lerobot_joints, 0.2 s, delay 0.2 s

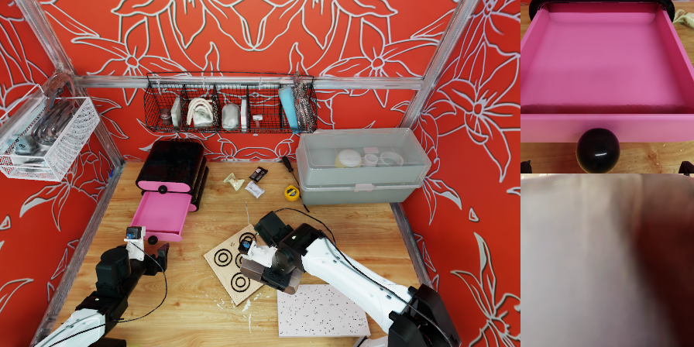R joints 43 85 65 -57 -3 -26, 218 -94 130, 13 19 -97, 93 -36 6, 65. L joints -5 55 11 17 -2 -1, 301 282 104, 89 -5 -46, -6 -100 0, 92. Camera -74 -65 877, 66 2 -75, 2 -100 -1
{"right_j1.pos": 43.3, "right_j2.pos": 84.5, "right_j3.pos": 65.3, "right_j4.pos": -57.4, "right_j5.pos": -2.7, "right_j6.pos": -26.4, "right_grip.pos": 70, "left_j1.pos": -5.0, "left_j2.pos": 55.3, "left_j3.pos": 10.7, "left_j4.pos": 17.2, "left_j5.pos": -1.8, "left_j6.pos": -0.9, "left_grip.pos": 99}

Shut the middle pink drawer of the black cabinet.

{"right_j1.pos": 36.5, "right_j2.pos": 76.2, "right_j3.pos": 55.5, "right_j4.pos": -60.7, "right_j5.pos": -8.4, "right_j6.pos": -43.6, "right_grip.pos": 26, "left_j1.pos": -5.0, "left_j2.pos": 55.3, "left_j3.pos": 10.7, "left_j4.pos": 17.2, "left_j5.pos": -1.8, "left_j6.pos": -0.9, "left_grip.pos": 100}
